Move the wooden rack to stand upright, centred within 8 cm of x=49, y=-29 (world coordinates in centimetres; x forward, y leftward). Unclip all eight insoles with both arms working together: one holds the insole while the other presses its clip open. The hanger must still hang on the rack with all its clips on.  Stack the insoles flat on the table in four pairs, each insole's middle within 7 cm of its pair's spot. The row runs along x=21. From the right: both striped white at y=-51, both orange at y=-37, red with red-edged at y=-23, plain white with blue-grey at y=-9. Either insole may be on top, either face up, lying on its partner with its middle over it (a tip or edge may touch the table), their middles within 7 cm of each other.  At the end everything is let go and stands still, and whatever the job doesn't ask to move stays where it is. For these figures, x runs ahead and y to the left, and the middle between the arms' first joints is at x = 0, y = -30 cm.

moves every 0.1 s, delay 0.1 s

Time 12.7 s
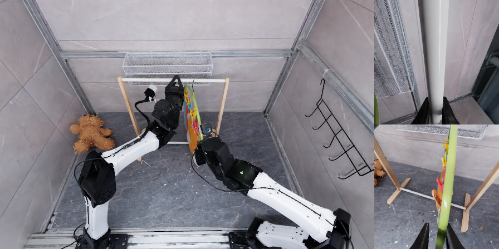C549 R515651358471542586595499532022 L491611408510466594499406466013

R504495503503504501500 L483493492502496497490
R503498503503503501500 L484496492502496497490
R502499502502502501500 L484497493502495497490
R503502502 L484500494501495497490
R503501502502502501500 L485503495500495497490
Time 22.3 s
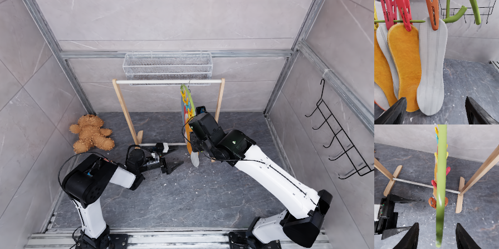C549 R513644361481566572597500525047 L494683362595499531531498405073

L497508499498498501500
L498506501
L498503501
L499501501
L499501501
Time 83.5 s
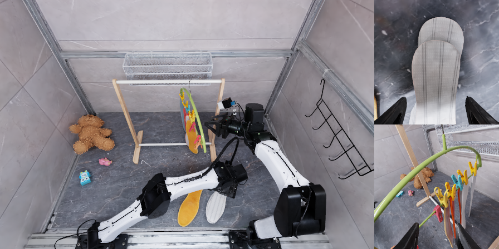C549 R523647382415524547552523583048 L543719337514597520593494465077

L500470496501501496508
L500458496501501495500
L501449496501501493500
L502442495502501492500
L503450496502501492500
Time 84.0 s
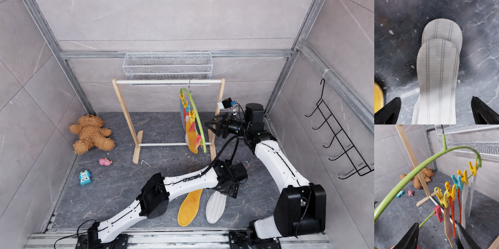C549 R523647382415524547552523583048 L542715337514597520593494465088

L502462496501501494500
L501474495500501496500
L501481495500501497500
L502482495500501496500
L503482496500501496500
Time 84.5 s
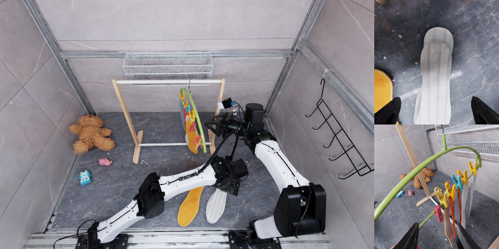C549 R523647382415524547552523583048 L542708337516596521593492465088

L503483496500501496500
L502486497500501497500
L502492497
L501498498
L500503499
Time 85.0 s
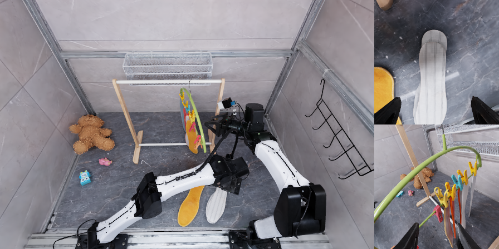C549 R523647382415524547552523583048 L543703336520596522593489464088

L500503500
L500503500
L500503500
L500502501
L500502501
L500502500
L500502501
L500502501
L486502497501501501500
L472502493502502501500
L460499489503503501500
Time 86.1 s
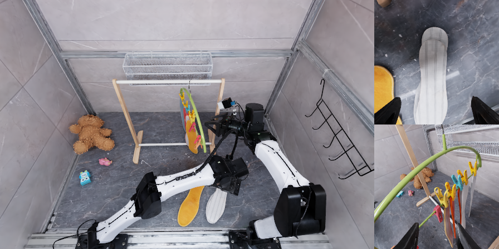C549 R523647382415524547552523583048 L540705334517596520593491464088

L464488492506504497500
L470483496508505494500
L482488500508504495500
L479494499507504497500
L474499498507504498500
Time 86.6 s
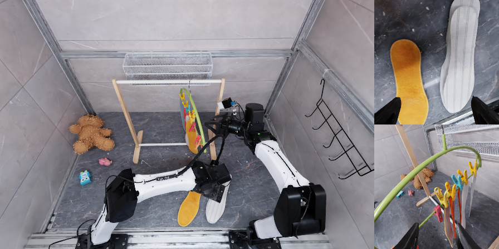C549 R523647382415524547552523583048 L524703329517596521591492460088

L461501493506505501500
L472496497506504500500
L474493498507504498500
L470496498507504498500
L458501494507505501500
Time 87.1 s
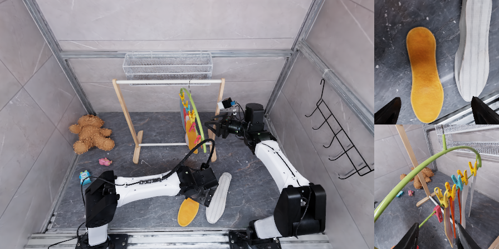C549 R523646382415524547552523583048 L512702325518596523589494456088

L470499497506504500500
L476502509510505494500
L478508519512506488500
L488513531514506484500
L507507544516505480500
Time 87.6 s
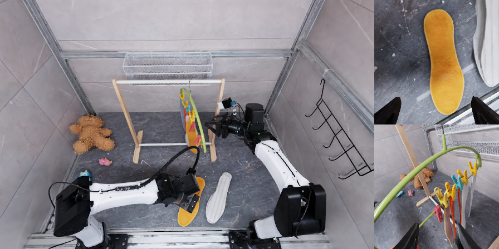C549 R523646382415524547552523583048 L497705323523593528586494450088

L523499539514505481500
L529498538514506480500
L530500539513506480500
L524504536511504483500
L521504539513504483500
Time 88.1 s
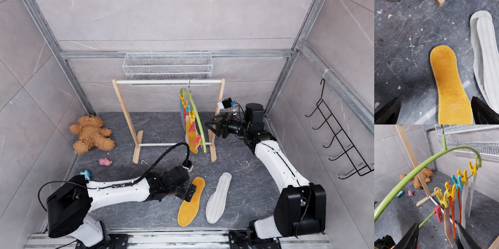C549 R523646382415524547552523583048 L501705337543581540582484446088

L519499541516505482500
L515497534514504485500
L512492537517504484500
L510488539520504483500
L504486543523504482500
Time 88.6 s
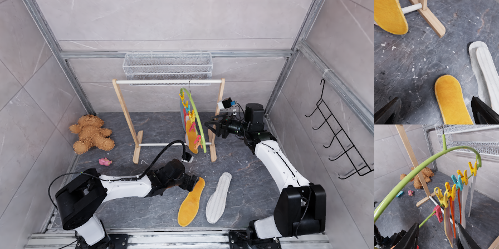C549 R523646382415524547552523583048 L506705351556566550578478441088

L499483544525504483500
L495476540527504483500
L493470536530504483500
L488466531531503484500
L483466526532502486500
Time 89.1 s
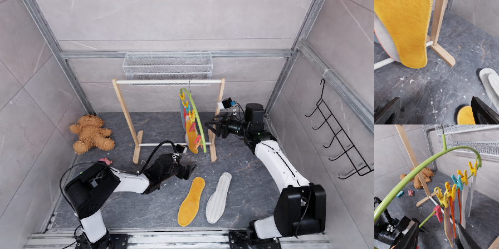C549 R523646382415524547552523583048 L502702367566541563574481435088

L480464521531502488500
L478463516531501489500
L481468510527501491500
L484473504523501493500
L490482499516502496500
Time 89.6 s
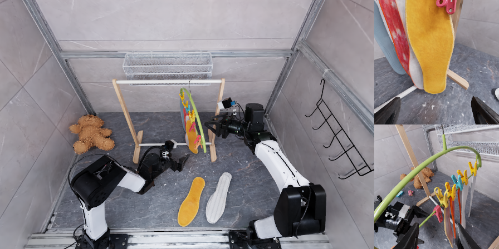C549 R523646382415524547552523583048 L495692376568513572573493432088

L494488497511502497500
L496494496507502498500
L496500496505501499500
L496503497503501500500
L495505497
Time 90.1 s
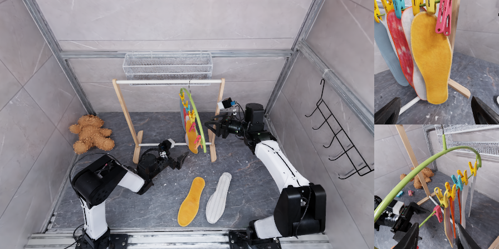C549 R523646382415524547552523583048 L494688376569504572572497431088

L496504498
L498500498
L500498499
L500498500
hold
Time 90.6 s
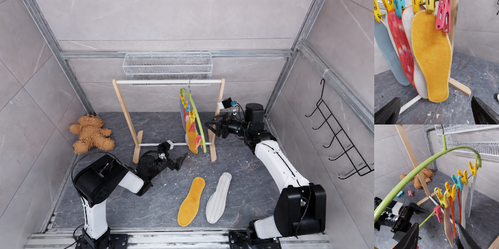C549 R523646382415524547552523583048 L493688375570503572572499430088

hold
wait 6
R495501504502503501500 L509510508498498500500
R489502508503506502500 L518518516496496501500
R486504512504509503500 L526523524495494500500
R483508512504510503500 L529518527495493499500
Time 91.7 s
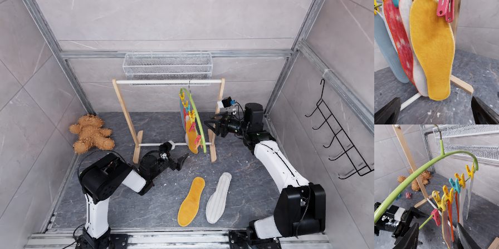C549 R522646383416522550554521582048 L495694378569506572573498431088

R486508513504511504500 L527515525495493498500
R491506512503510503500 L518510519495493499500
R494506511502508503500 L515508517496494499500
R495506510502507502500 L514505516497495499500
R495510508500506502500 L515504517497496499500
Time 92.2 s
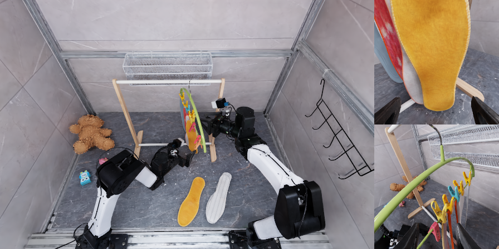C549 R517645386421516559561518577048 L503700386565509576576496436088

R494513507499505501500 L514505514497497499500
R496515506498504501500 L512503511498498499500
R498516505497502500500 L511501509
R498517504496501500500 L511500508
R498518503496501499500 L511498508
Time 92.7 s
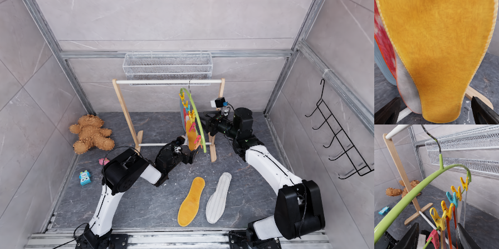C549 R516644387423512562563517575048 L507702391563510577578495437088

R498517503496501499500 L511498508
R498517503496501499500 L511499507
R498516502497500500500 L509499505
R498511501 L507499503
R499504500 L506498501499499499495
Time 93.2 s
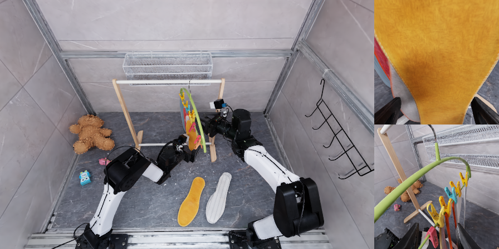C549 R516648388423515562564519574048 L508702393563510577578495437088

R499498499 L506497501499499499495
R499497499 L506497501499499499492
R500498499 L505497501499499499492
L502498501500499499492
L500500501500499500492
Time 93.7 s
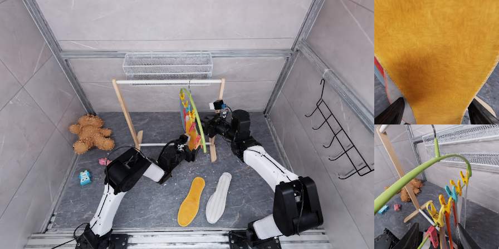C549 R515649388423514562564519574048 L510702393563510577578494438077

L499500501500500500492
L500500501500500500492
L500500500500500500492
L500499500500500500492
L500500500500500500492
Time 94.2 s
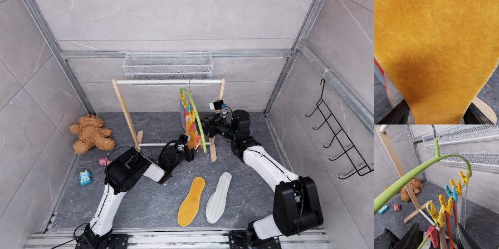C549 R515649388423514562564519574048 L510702394562510578578493438062

L500500500500500500492
L500500500500500500492
L500500500500500500495
L500500500500500500495
L500500500500500500506
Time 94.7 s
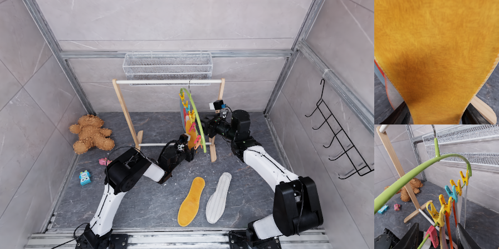C549 R515649388423514562564519574048 L510702394562510578578493438059

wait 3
R496500502501497497500
R493502505503494495500
R487503510503494495500
R483503514503494496500
R483504514501495496500
R482503510501496497500
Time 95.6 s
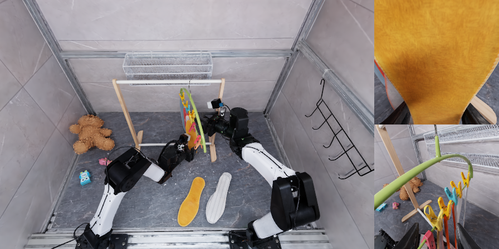C549 R513650391422516561562516577048 L510702394562510578578493438059

R484500508501497498500
R486501508
R488502510
R489502510
R491501508
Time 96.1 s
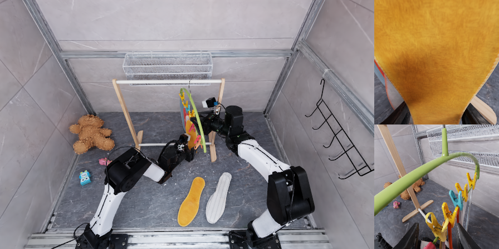C549 R509650393420517558560515578048 L510702394562510578578493438059

R493499507
R494498506501499499495
R495498506501499499495
R494499505501499499491
R495501505501499499491
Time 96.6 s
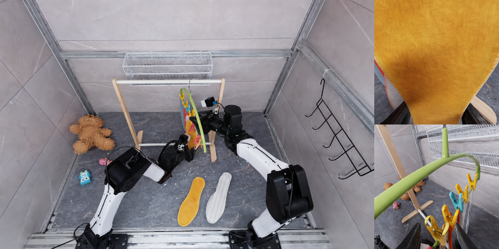C549 R508650393420517558560515578042 L510702394562510578578493438059

R496502504500499499491
R497502502500499499493
hold
hold
hold
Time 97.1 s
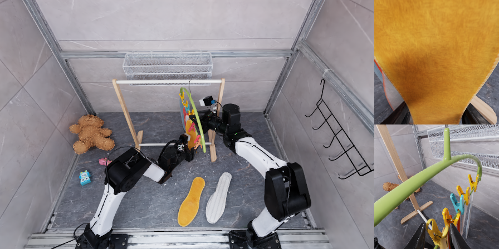C549 R507650394420517558560513579031 L510702394562511578578493438059

hold
hold
R501501501500500500495
R502500502500500500495
R502500503499501500491
R503500503499501500491
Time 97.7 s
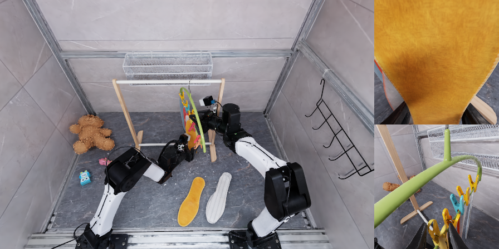C549 R507650395420517558560513579027 L510702394562511578578493438059

R503500502499500500491
R503501502499500500491
R503502501499500500491
R502503500499500500492
R502503500499500500493
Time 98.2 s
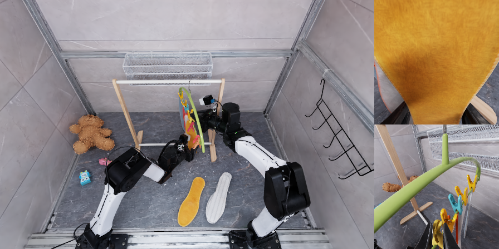C549 R507649395420517558560513579014 L510702394562511578578493438059

R501503500499500500495
R501503499499500500495
R501502499499500500506
R501503499
R501503499
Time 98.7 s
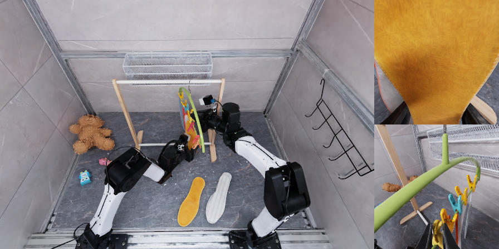C549 R507649395420517558560513579014 L510702394562511578578493438059

R501502499
R501503499
R501502499
R501502499
R500502499
R500502499
R500502499
R500502499
R500502499
R500502499
R500502499 L495501496497500504500
R500502499 L491502491493500507500
R500502500 L483505483488500513500
R500502500 L476503477484500516500
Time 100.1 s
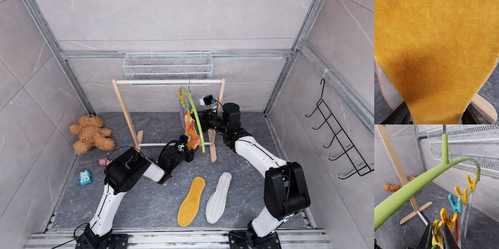C549 R507649395420516558560513579014 L509704393562515577579494439059

R500501499 L472499474482500518500
R500500500 L470502472480500520500
R500499500 L467512468477500523500
R500498500 L464520464475500525500
R500497500 L461520459475500525500
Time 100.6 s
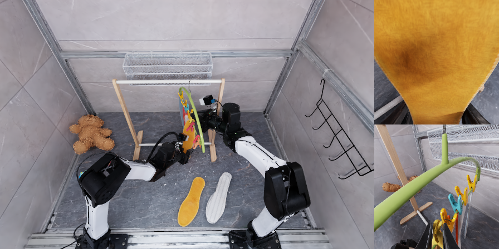C549 R507649395420516558560513579014 L502699384557540572579497438059

R500496500 L458517455475499525500
R500496500 L464513462479499520500
R500496500 L463509461480498520500
R500496500 L463505460481498520500
R500496500 L467500464484498517500
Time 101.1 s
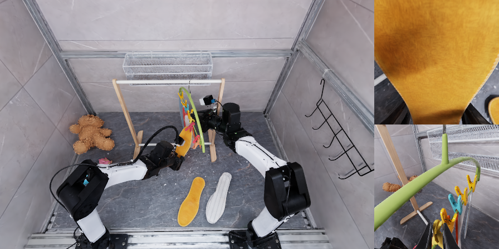C549 R507649395420517558560513579014 L491702372545567559579501439059

R500496500500500500534 L472496460486498516500
R500496500500500500534 L476497454486496516500
R500494501502500501519 L477500452485495516500
R499488502505500502500 L479501450486493515500
R499485503506500502500 L480502450487491515500
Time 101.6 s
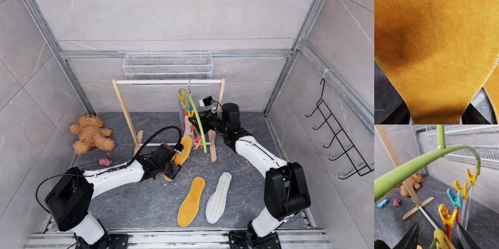C549 R507652394420522556560517578047 L486702358532583546578505438059

R499485503506500502500 L481503448488490515500
R499486503506500502500 L482501460491490512500
R500488503505499502500 L480500462491489512500
R501491502503499502500 L480499460491488512500
R503495501501498502500 L481499454491488514500
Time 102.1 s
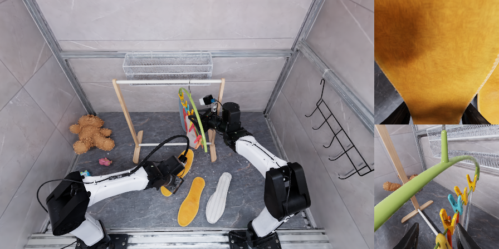C549 R507649395420518557560514579047 L486705341518591536580508441059

R503500501 L482499461492490512500
R504502498 L482502462491489514500
R505502495 L484506461489488516500
R506503493499500500500 L486508458488488518500
R509502490499501499500 L497511461485490518500
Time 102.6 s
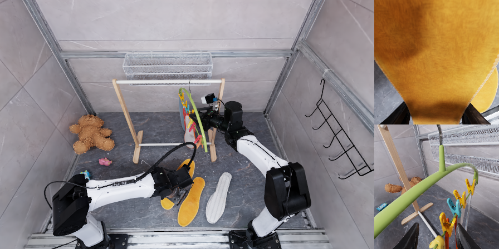C549 R508647395419515557558513580047 L489704327507596528583510445059

R511502486 L505511468483489518500
R512503485 L508510475482490516500
R513505485497501498500 L510510481482491515500
R512509486496500498500 L506509485483493514500
R511512487496500498500 L505507487484495513500
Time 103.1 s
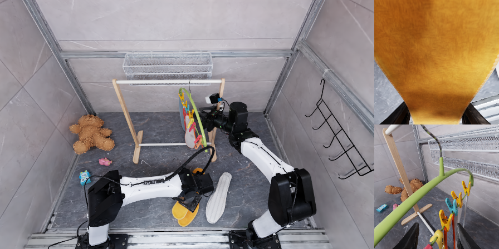C549 R512644393420513558560512579047 L501709320495599512586510450059

R508515489495500498500 L496505488487496512500
R505515491495499498500 L487507489490496511500
R502515493495499498500 L483509489492497511500
R502514493496499498500 L483510491493497511500
R502514494496500498500 L484508493494497510500
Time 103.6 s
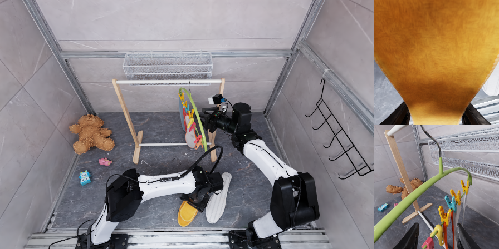C549 R514643391420513558560512579047 L508713319492600502586508450059

R502514494496500498500 L482507494495497509500
R502512495496500498500 L481505494496497508500
R501507497 L481506495496497508500
R501503498 L481509495496497508500
L480512495496497509500
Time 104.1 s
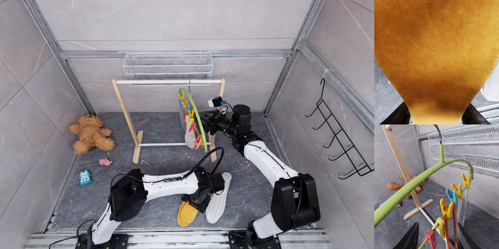C549 R515647390420517558560514579047 L509716318492600501586508450059

L479512495496498509500
L478510495496498509500
L477507495496497509500
L477505495497497509500
L477505495497497509500
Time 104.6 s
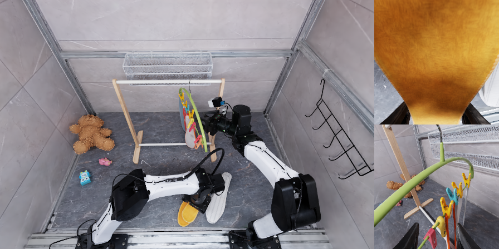C549 R515647389420517557560514579047 L510717319492600500586507450059

L476505495496498509500
L479503496497498509500
L483501496497498507500
L489500496498499505500
L493500497499499503500
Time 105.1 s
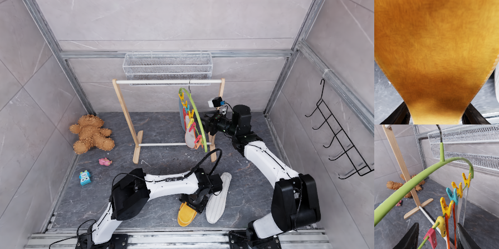C549 R515647389420517557560514579047 L505719318486599498586511451059

L496500498
L498500499
hold
hold
hold
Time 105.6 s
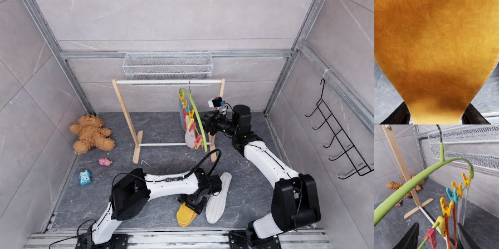C549 R515647389420517557560514579047 L504719317484599497587513451059

L502500500500500500522
L503500500500501499522
L503491499500501499521
L503482498500501499508
L503471496
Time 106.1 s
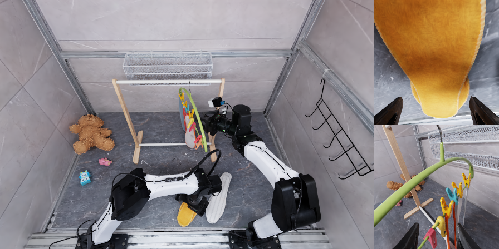C549 R515647389420517557560514579047 L503719317483599497586513451085

L506461496
L506456496501500497500
L504454496501500497500
L503463495501500497500
L502471496501501497500
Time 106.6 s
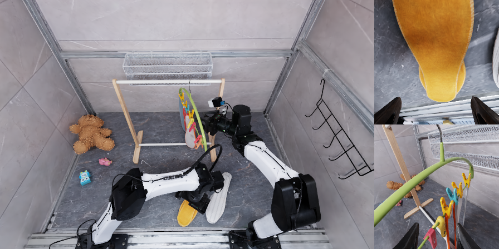C549 R515647389420517557560514579047 L504710317481598496587514452087

L503478496501501496500
L504481497501501495500
L506481498502501494500
L507481499502501494500
L506483499502501495500
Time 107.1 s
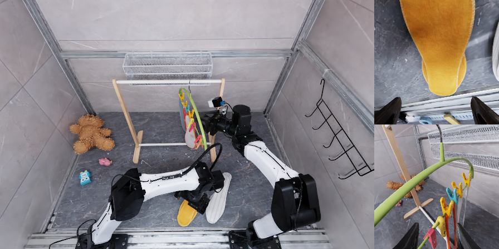C549 R515647389420517557560514579047 L503707316481598495586515452087

L505489500501501496500
L503496500
hold
L500502500
L500502501
